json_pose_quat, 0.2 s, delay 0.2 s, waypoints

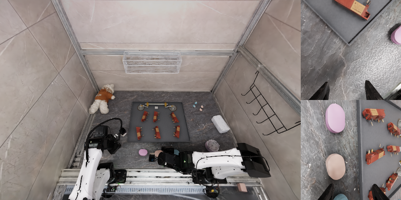R 123 -17 100, 56 35 -75, 81 -4 59, 56. L 170 271 109, 35 -27 -90, -71 -71 -7, 52. Camera -121 62 902, 64 0 -77, 0 -100 1
{"right": {"position": [0.123, -0.017, 0.100], "rotation": [0.093, 0.635, 0.685, 0.343], "gripper": 0.056}, "left": {"position": [0.170, 0.271, 0.109], "rotation": [0.056, 0.897, -0.380, 0.217], "gripper": 0.052}}

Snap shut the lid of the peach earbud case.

{"right": {"position": [0.130, -0.037, 0.108], "rotation": [0.079, 0.672, 0.666, 0.315]}, "left": {"position": [0.170, 0.271, 0.110], "rotation": [0.057, 0.897, -0.380, 0.218], "gripper": 0.053}}
